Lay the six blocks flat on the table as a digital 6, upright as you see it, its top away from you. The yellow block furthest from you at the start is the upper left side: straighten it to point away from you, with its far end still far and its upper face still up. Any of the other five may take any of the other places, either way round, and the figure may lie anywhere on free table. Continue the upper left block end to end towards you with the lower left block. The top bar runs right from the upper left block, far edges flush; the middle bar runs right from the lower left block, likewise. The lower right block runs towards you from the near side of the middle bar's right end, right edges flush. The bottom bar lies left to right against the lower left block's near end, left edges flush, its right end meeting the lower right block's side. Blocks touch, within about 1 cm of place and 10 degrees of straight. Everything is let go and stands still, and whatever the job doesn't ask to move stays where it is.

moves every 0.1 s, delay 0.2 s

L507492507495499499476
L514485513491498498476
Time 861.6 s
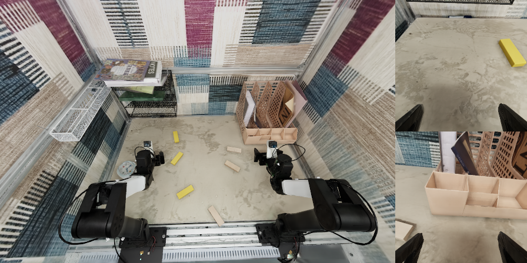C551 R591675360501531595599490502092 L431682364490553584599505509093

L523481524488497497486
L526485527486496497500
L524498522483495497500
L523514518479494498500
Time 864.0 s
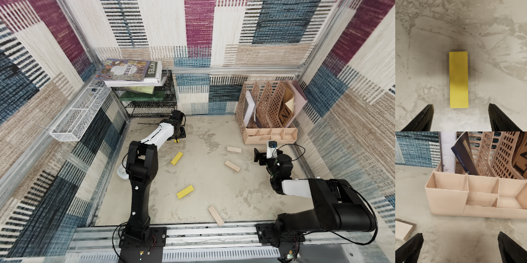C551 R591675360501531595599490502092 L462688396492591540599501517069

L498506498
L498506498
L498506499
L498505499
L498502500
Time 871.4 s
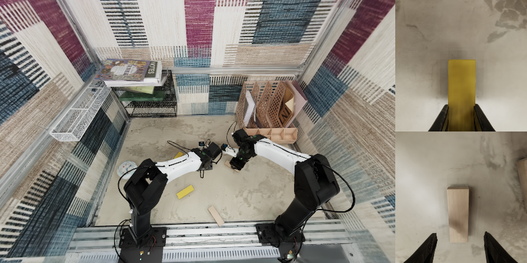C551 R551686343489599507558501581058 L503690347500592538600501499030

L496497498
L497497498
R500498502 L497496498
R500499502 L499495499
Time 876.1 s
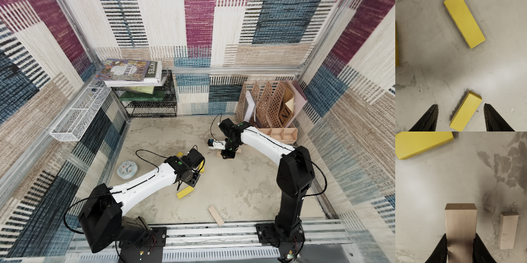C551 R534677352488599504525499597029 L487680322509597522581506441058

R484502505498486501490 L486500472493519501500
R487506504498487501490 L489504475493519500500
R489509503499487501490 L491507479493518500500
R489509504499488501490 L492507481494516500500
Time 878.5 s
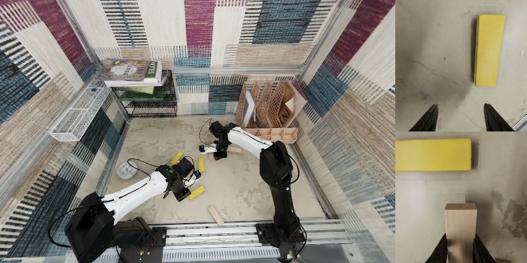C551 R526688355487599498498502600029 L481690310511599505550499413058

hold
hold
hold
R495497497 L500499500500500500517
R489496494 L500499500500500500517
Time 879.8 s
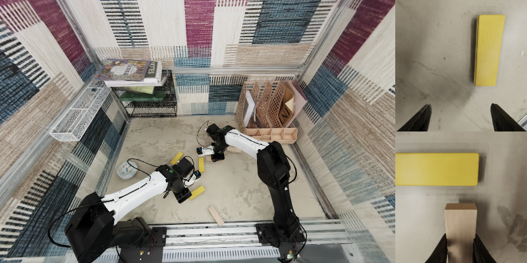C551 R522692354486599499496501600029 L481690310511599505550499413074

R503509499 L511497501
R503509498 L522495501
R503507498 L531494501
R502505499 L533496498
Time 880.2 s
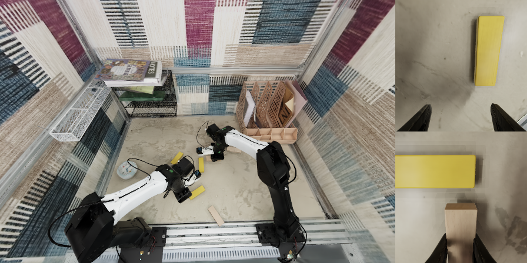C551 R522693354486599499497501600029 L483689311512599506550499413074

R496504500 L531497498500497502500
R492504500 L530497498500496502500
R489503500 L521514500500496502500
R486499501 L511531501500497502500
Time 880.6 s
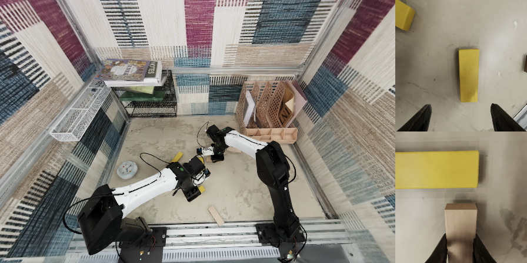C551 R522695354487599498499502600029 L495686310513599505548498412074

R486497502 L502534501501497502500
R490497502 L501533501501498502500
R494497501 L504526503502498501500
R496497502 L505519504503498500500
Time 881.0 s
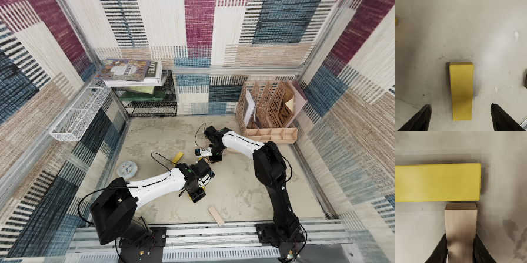C551 R519695353487599498499502600029 L497694310511599503549497413074

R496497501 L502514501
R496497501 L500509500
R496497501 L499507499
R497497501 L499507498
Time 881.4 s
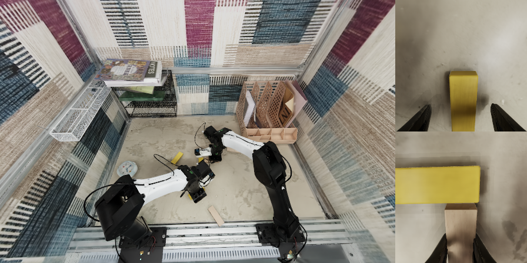C551 R519695354487599498499502600029 L498697311512599505550498414074

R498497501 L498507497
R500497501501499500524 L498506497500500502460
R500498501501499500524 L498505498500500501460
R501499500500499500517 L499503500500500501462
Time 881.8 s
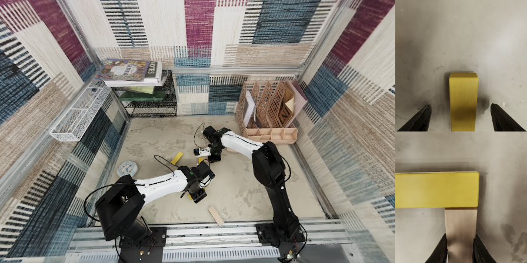C551 R518695354486599498498501600035 L498698311512599506551499414057

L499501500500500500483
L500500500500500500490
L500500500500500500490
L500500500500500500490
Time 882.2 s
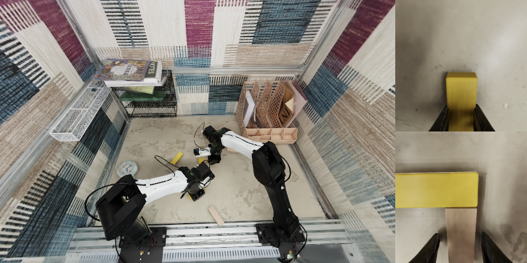C551 R518695354486599498498502600052 L498698311511599506551499414029

R500481501 L500482500
R500462501 L500464500
R506452504501502500500 L502453502500495500490
R514452503 L504447504501489499490
R528463504499505499516 L503463504500482499490
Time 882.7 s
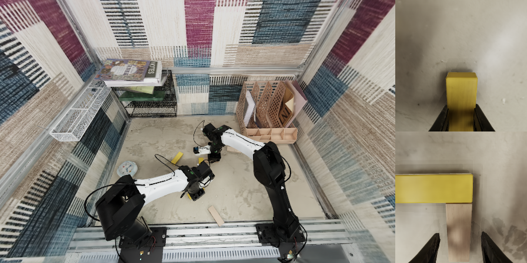C551 R517688356485599500498500600052 L498693311510599505552499414029

R537467509499506499516 L500480503499476501490
R543474515500507500509 L499491505499473502490
R543479519501507501500 L502493508499471501490
R541483518502505501500 L505494511500471500490
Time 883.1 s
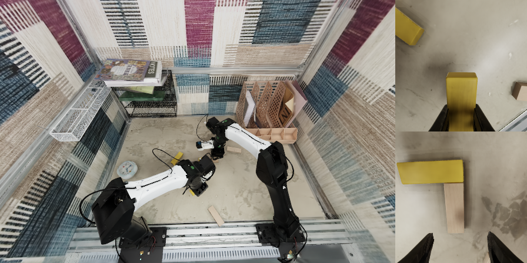C551 R525681358488599498503503600067 L499685313510599508567500426029

R538485517502505501500 L506494512500470500490
R537485517503504502500 L506494512500470500490
R537485517503504502500 L506494512501470500490
R538485518503505502500 L505494511501470500490
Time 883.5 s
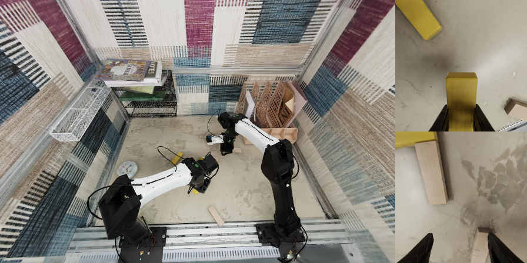C551 R539681365488599498510503599067 L501685316507599510585500447029

R536485517503505502500 L505494511501471500490
R524486512503503502500 L503494508501478501490
R518493509502502502500 L501494507500478501490
R515499507501502502500 L500494506500479501490
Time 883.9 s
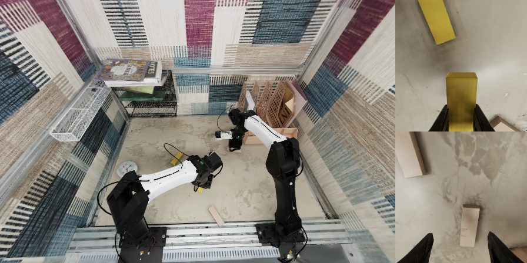C551 R551680371488599500517502599067 L503685320504599512596499471029

R512501506501502502500 L500494505500481501490
R507506505501502502500 L499500505501486501490
R503510504501502502500 L497504504501490502490
R499513501 L497507504501493502490
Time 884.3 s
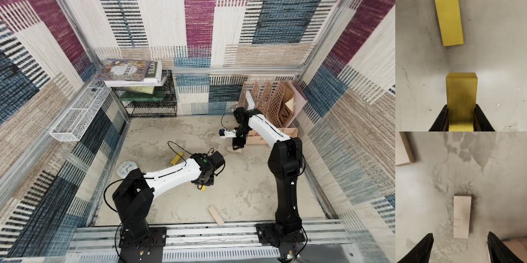C551 R555679372488599501518501598067 L504685321502599512599499489029

R498514499 L497508504501494502490
R498513500500502502500 L497508504501495501490
R498512500 L497509504501495501490
R498512500500503502500 L496509504500496501490
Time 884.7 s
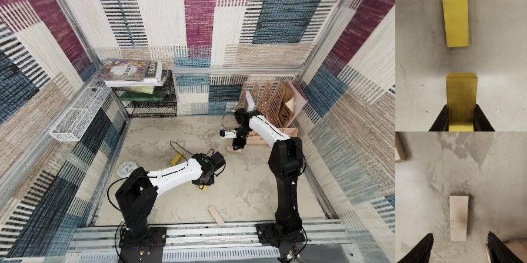C551 R555683373488599502518500598067 L504688321501599512600500495029

R498511500499502502500 L496508505500496501490
R498508500499502502500 L496505504500497502490
R498507499 L496502503
R499507499499502502500 L496501502
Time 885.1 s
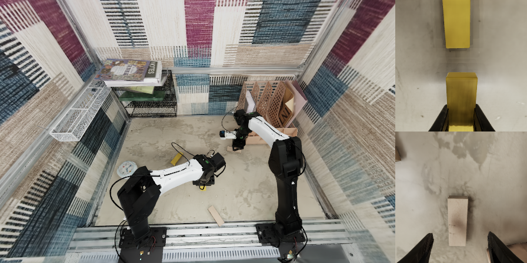C551 R555684373488599503519500598067 L504690321501599512600500497029

R499507498498502501500 L496499503
R499507497498502501500 L496499503
R499507497498502501500 L495499503
R500507497498502501500 L496499502
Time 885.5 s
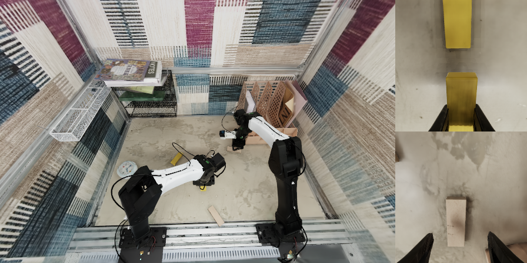C551 R555684374488599503519499598067 L504691321500599512600500498029

R499505498 L498499502
R499503499 L498499502
L499499501
hold
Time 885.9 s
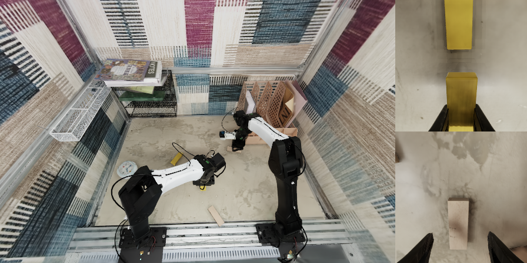C551 R554686373487599502520501598067 L504691322500599513600501498029

hold
hold
hold
hold
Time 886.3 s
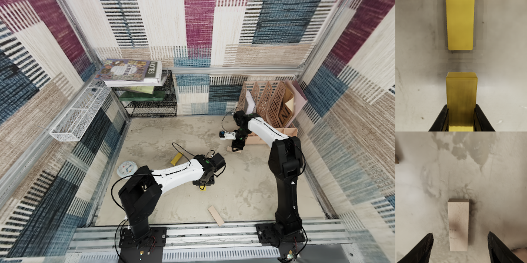C551 R554686373487599502521501598067 L503691322499599513600501498029

hold
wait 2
R498509499 L499509503
R496519497 L499519505
R495522498 L499524507
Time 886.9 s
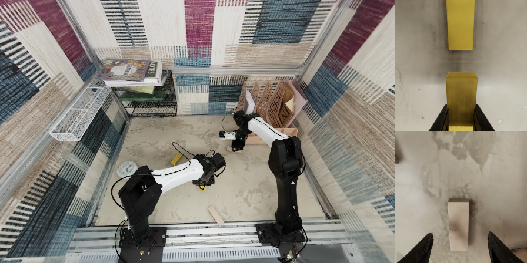C551 R554687373487599502521501598067 L503691322499599513600501498029

R493519501 L499526507
R493513505 L500517509
R494510505 L501508511
R496506504 L501503508501502498490
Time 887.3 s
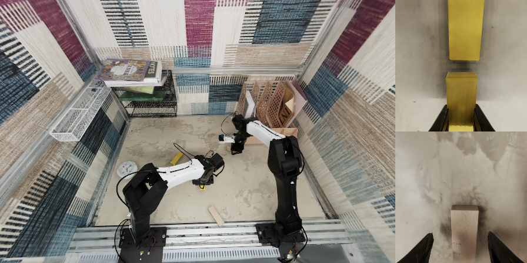C551 R554694371487599500521503598067 L502697324497599512600502501029

R497503503 L503501505501502498490
R497501502 L504500502501503498490
R497500501 L504500501501503498490
R497501501 L504500501501503498490
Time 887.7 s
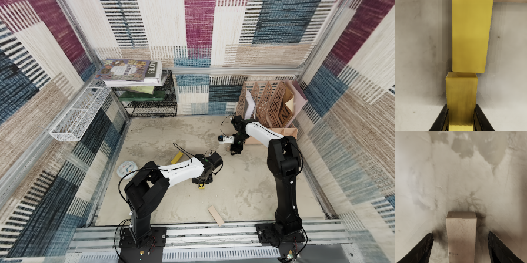C551 R553695372487599502521501598067 L502698326498599512600502501029

R498501500 L504500501
R499500500 L503500500
R500499501 L501501499
R500499501500500500460 L500501498500500500524
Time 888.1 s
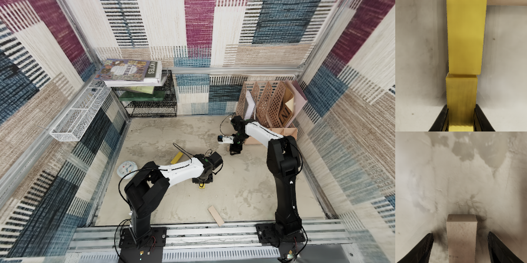C551 R553695372487599502521501598067 L502698327499599513600501499029

R500499501500500500460 L500501497499500500524
R500499500500500500470 L499501497499500500517
R500499500500500500489 L499501497
R500499500500500500490 L500501497
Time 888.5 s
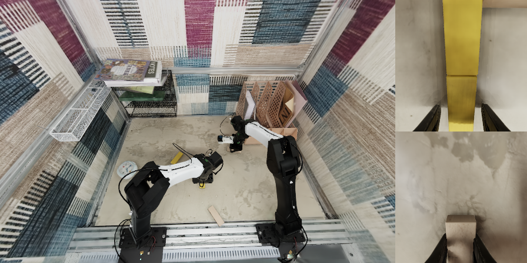C551 R553695372487599502521501598029 L503698327499599514600501499052

R500499500500500500490 L500499498
R500481500 L500481499
R500463500 L500463500
R500452501 L495451507500503499500
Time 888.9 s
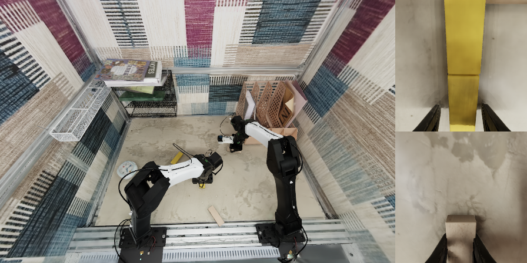C551 R553695372487599501521501598029 L502698327499599513600501499052

R500449499 L489444514501507498500
R498460489 L476457520500511500506
R494469481499498500490 L466472524499513502506
R492475479 L467483522499514502500
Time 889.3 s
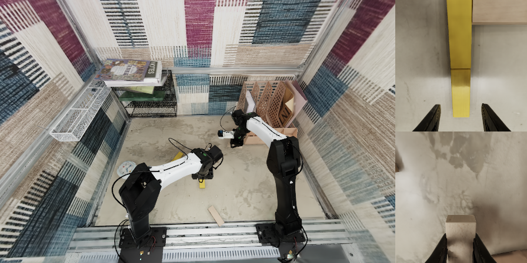C551 R552683374486599502521501598029 L501684331502599515600499495054

R485476473501496500490 L469488523499515501500
R481478468502496501490 L472488525500517500500
R479481467503496501490 L474489526501516499500
R477483468504496501490 L474489529502517498500
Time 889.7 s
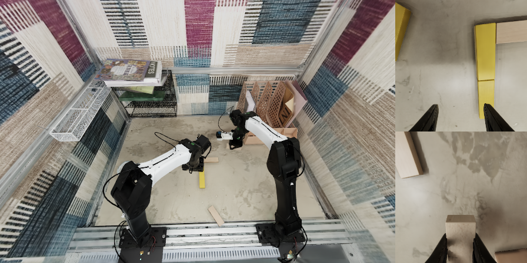C551 R547681366488599498517505598029 L489683339500599511599501485057

R476484471505497502490 L475489530502517498500
R477485474506497502490 L476490530502517498500
R477485473506497502490 L476492531502517498500
R476485473506497502490 L475497531500517499500
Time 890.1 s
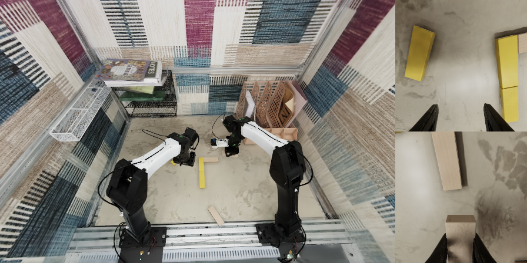C551 R539681353488599495511506599029 L479681348503599512596501473057

R477485474506498502490 L476500529499517500500
R477487473506498502490 L478505525499517500500
R477490472506498502490 L481508521499517500500
R478491474506498502490 L485510518500516499500
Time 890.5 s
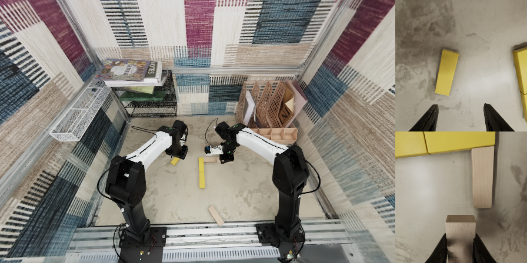C551 R531680343488599495505506600029 L470681357504599512592501461057

R480494478506498502490 L494516516500514499500
R483496483506498502490 L501520513501512498500
R487497488506499502490 L506522512502510498500
R492494494506500503490 L506518509501507498500
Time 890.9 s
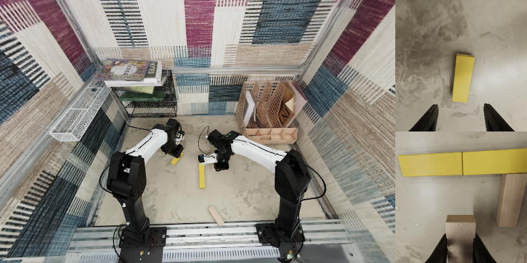C551 R523682333489599494500506600029 L466685360505599509586501450057

R494495501506500503490 L504512506501504498500
R496497505506500503490 L503507506501503498500
R496498506505500503490 L503505504
R497501504505500502490 L502504504
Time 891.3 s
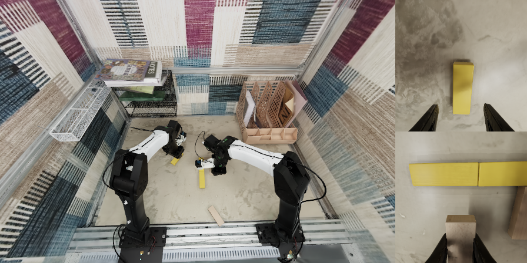C551 R521684330488599495499505600029 L467688362506599510584501445057

R497502503504499502490 L502504503
R498504503504499501490 L501504502
R498504503503499501490 L500503501
R498505503503499501490 L500502501
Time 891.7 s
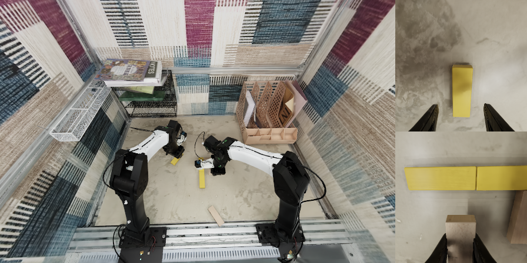C551 R520686330487599496498503600029 L467689362507599510583500444057

R499504503
R500503502
R500502502
R500502501
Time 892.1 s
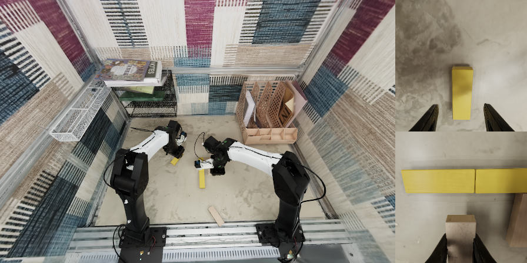C551 R520687331486599497498503600029 L467690363507599510583500444057

R501502501
R501502501
R501501501
hold
hold
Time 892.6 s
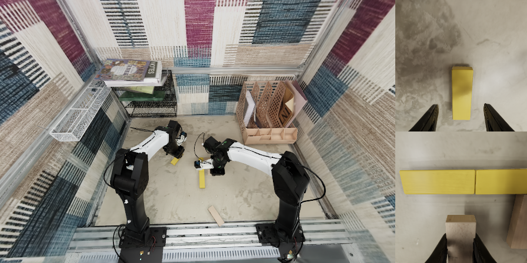C551 R520687331487599498498502600029 L467690363507599510583499444057

hold
hold
hold
R498508501
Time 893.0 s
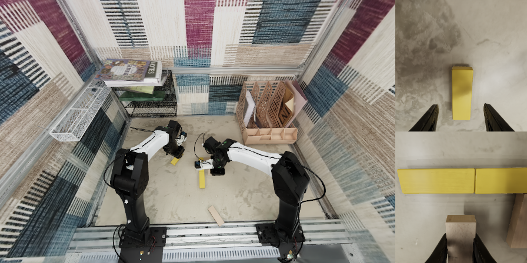C551 R520687331487599498498501600029 L467690363507599510583499444057

R496518503
R494523503
R492525502
R489516502
R486507502
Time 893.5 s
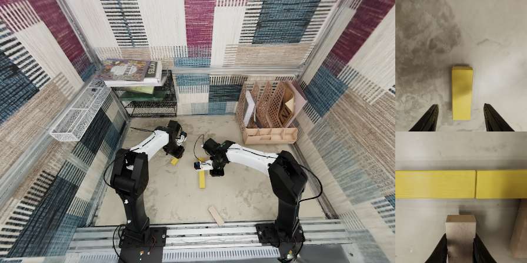C551 R519693331487599498497502600029 L467690363507599510583499444057

R489502502
R491499505
R494497506
R495497506501503501490
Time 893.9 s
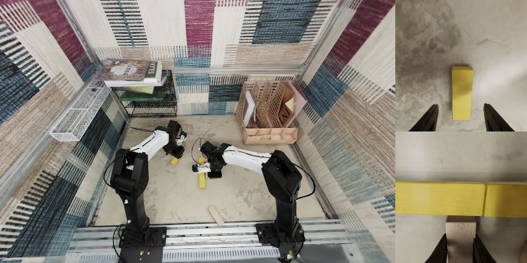C551 R517695330488599498495502600029 L467690363507599510583499444057

R495497506
R495498506
R496498505
R498499502
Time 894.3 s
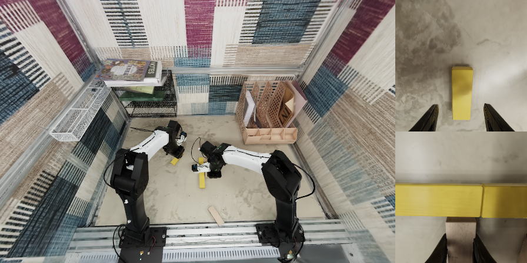C551 R516695331487599499497501600029 L467690363507599510583499444057

R500500501500500500524
R500500500500500500524
R500500500500500500516
hold
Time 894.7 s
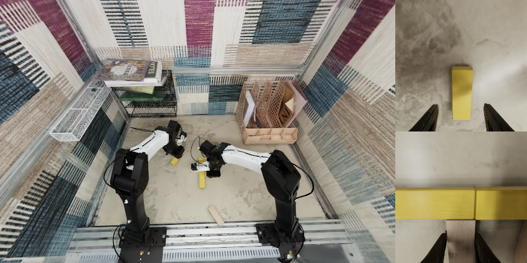C551 R515695332487599499498501600051 L467690363507599510583499444057

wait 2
R500482500
R500464500
R501454492500505500500
R504451482500511500500
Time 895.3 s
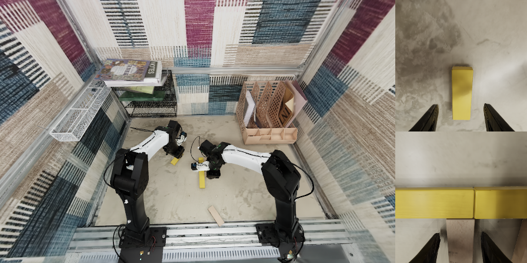C551 R514692332486599499498501600051 L467690363507599510583499444057

R508459466499517499507
R508465457499522500507
R509479465499518500500
R512491464498521499500
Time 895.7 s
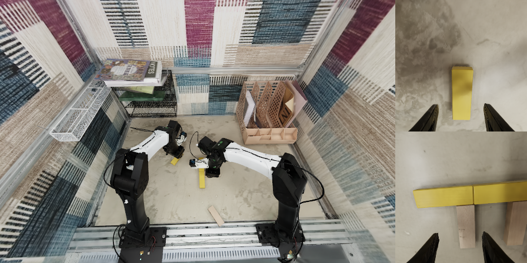C551 R513679326485599502509499600057 L467690363507599510583499444057

R511497463499523499500
R510498471500520499500
R505493468502521501500
R504492468502524502500
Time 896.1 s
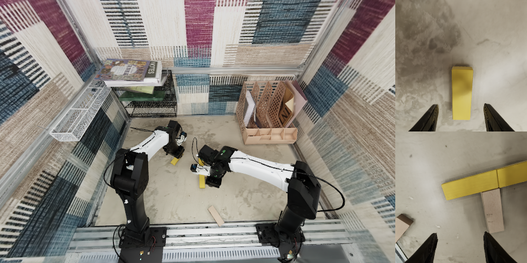C551 R515679313490599501527502596057 L467690363507599510583499444057

R506494474502520502500
R505494470502521502500
R505495468502524502500
R506496475502521502500
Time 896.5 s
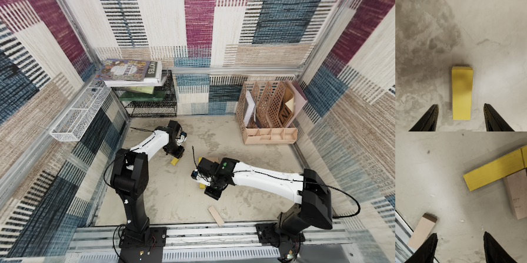C551 R515678303490599503543501590057 L467690363507599510583499444057

R506496470502522502500
R507497471502524502500
R508498476502521502500
R507502477502522502500
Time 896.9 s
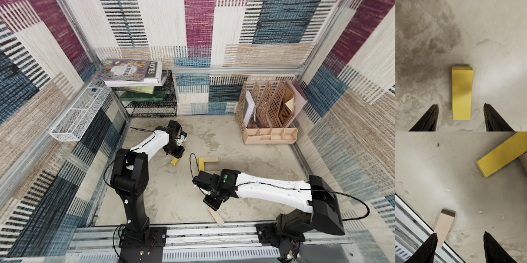C551 R515678293491599506559500581057 L467690363507599510583499444057

R507506483502523501500
R507507486503521501500
R504509493503517502500
R504510501503513502500
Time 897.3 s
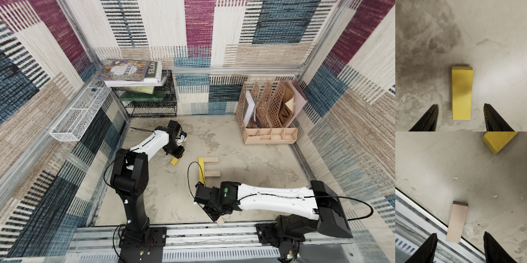C551 R515680284493599508572500569057 L467690363507599510583499444057

R503511506503510502500
R502511506502507501500
R502511505502506501500
R503512505502505500500
